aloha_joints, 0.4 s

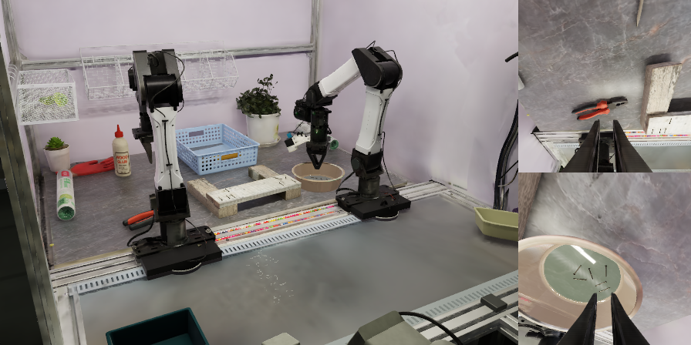R joints 10 84 48 -56 1 -35, 218 -265 57, -2 -1 -100, 71 -71 0, 19. L joints -6 92 78 -75 0 -5, 281 274 147, -1 0 -100, -3 -100 0, 20. Camera -931 530 587, 83 -41 -38, -44 -90 0
[-0.111, 1.606, 1.353, -1.311, -0.007, -0.092, 0.21, 0.181, 1.462, 0.842, -0.969, 0.012, -0.614, 0.21]

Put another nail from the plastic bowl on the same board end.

[-0.111, 1.606, 1.353, -1.311, -0.007, -0.092, 0.21, 0.174, 1.491, 0.795, -0.884, 0.010, -0.635, 0.21]
